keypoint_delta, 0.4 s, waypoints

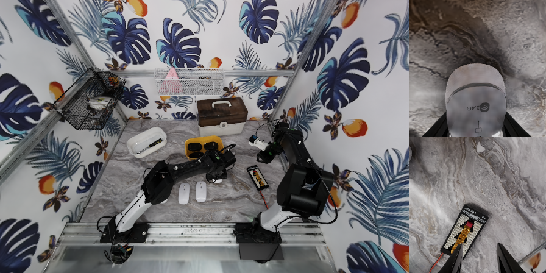R 302 662 385, -18 97 17, 70 1 71, 40. L 70 774 330, 10 98 16, 99 -11 6, 59. Camera 796, 0 78 63, 100 0 0

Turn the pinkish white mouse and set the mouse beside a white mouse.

R500500500497500497503500503 L499473496456507493535496500
